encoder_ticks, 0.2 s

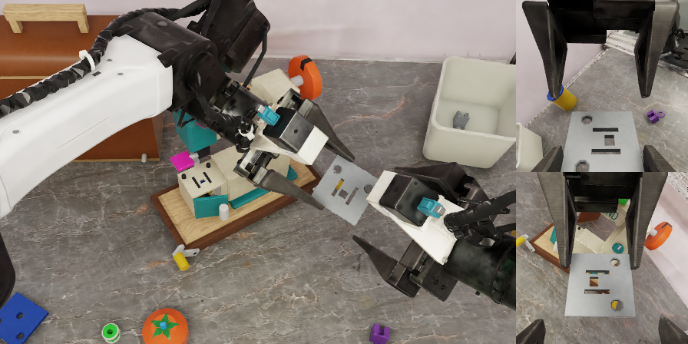R joints 23 40 37 -22 -15 -39, 244 -156 244, 71 58 -41, 70 -53 47, 81. L joints -37 120 111 -54 66 91, 286 -98 243, -41 -84 -37, -71 54 -45, 57. Camera -29 0 681, 59 -4 -81, -2 -100 4
2308,2507,2469,1799,1880,1603,81,1627,3417,3313,1431,2796,3086,57

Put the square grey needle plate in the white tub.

2307,2528,2457,1855,1868,1610,82,1627,3417,3313,1431,2796,3086,47
